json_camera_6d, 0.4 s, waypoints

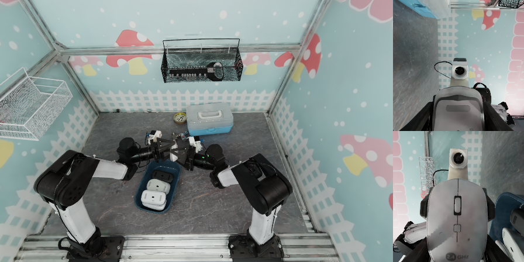R -93 105 718, -97 -18 16, 1 63 77, 59. L -107 73 744, 96 -21 18, 0 -64 -76, 57. Camera 797, 0 -63 -78
{"right": {"position": [-0.093, 0.105, 0.718], "rotation": [0.240, -0.752, 0.613, 0.012, 0.634, 0.773], "gripper": 0.059}, "left": {"position": [-0.107, 0.073, 0.744], "rotation": [-0.278, -0.735, 0.619, 0.002, -0.645, -0.765], "gripper": 0.057}}

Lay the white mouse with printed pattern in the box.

{"right": {"position": [-0.079, 0.107, 0.716], "rotation": [0.239, -0.752, 0.614, 0.011, 0.634, 0.773], "gripper": 0.092}, "left": {"position": [-0.117, 0.074, 0.744], "rotation": [-0.273, -0.739, 0.615, 0.007, -0.641, -0.767], "gripper": 0.017}}
